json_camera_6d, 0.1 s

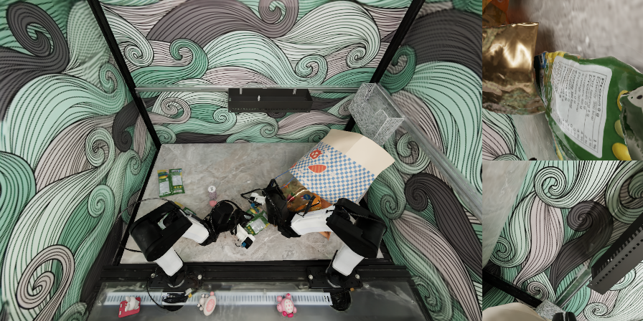R 142 95 866, 9 -68 73, -52 -66 -55, 3. L 37 262 877, 76 3 65, -47 72 51, 29. Camera 887, 0 -65 -76
{"right": {"position": [0.142, 0.095, 0.866], "rotation": [-0.850, 0.334, 0.408, -0.520, -0.656, -0.547], "gripper": 0.003}, "left": {"position": [0.037, 0.262, 0.877], "rotation": [0.451, 0.693, -0.562, -0.469, 0.720, 0.511], "gripper": 0.029}}

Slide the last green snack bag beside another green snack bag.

{"right": {"position": [0.143, 0.095, 0.866], "rotation": [-0.850, 0.334, 0.408, -0.520, -0.656, -0.547], "gripper": 0.000}, "left": {"position": [0.022, 0.268, 0.874], "rotation": [0.466, 0.679, -0.567, -0.518, 0.729, 0.447], "gripper": 0.030}}
